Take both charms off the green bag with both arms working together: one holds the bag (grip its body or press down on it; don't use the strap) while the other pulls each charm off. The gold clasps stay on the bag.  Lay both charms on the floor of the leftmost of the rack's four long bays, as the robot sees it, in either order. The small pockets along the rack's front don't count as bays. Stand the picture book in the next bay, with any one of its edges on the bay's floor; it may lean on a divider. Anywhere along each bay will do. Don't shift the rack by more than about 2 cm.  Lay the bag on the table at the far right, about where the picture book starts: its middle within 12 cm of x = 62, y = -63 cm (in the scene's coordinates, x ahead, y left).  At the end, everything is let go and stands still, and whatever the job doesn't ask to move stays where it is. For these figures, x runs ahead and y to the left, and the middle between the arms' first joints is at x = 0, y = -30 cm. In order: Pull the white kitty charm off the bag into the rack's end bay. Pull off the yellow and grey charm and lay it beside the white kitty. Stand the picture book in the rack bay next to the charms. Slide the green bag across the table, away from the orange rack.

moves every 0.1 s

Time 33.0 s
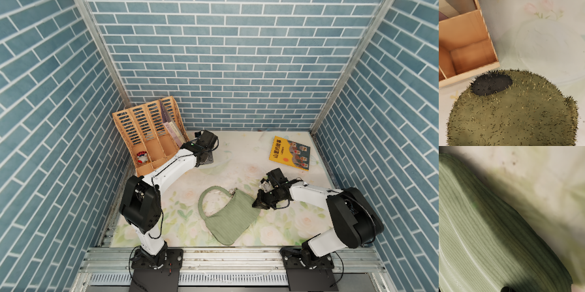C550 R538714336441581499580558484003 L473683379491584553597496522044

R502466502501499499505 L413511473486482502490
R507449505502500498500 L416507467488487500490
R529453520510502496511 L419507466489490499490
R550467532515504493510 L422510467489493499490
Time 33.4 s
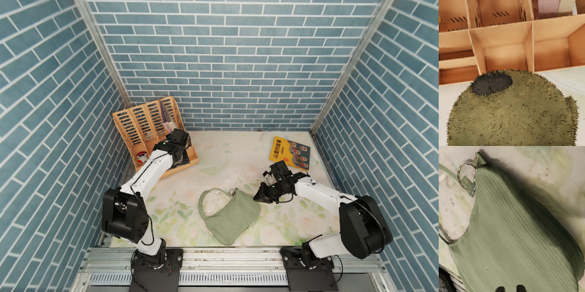C550 R541701341442581506580559486012 L445681372484588544591497541044

R568488538517506489516 L425513468488494499490
R570495540518504487511 L427514469488496499490
R568492544522502487516 L432514480487497498490
R567489549525501487511 L436514490487499497490
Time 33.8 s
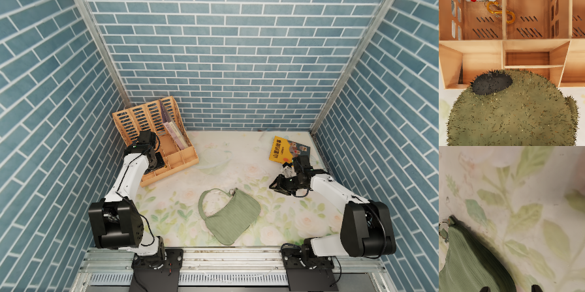C550 R564700354452584526584553485033 L419681365481591536586498551044

R567490553526501487516 L448514511486501495490
R566491556526501487511 L457515528486503494490
R566489559527502487516 L468518539486504493490
R567487561528502486511 L475520539485504492490
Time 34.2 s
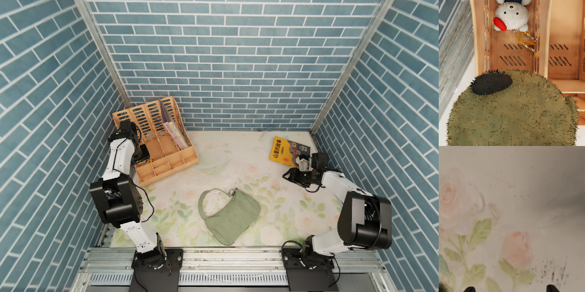C550 R585701369463580547588547489053 L403682377484595528586500552044

R568484562529503486516 L479524534484503492490
R569482564529503486511 L481530529483502492490
R567483563529503486515 L488543514482501492490
R566483563529502487509 L494553503481501491490
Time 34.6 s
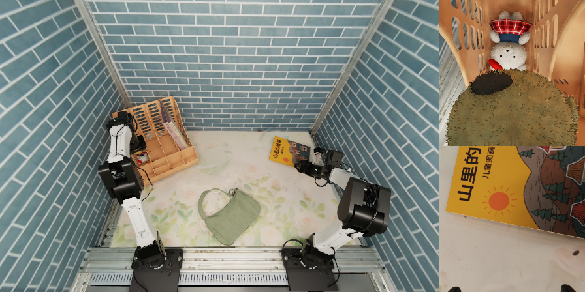C550 R604701383475573564591539490070 L396685391488597522586500550044

R557491557525501489509 L499559493481501491490
R550498552522500491505 L500558493484500492490
R538506543516498493500 L500552492487500493490
R529511536512497494500 L500547492490499495490
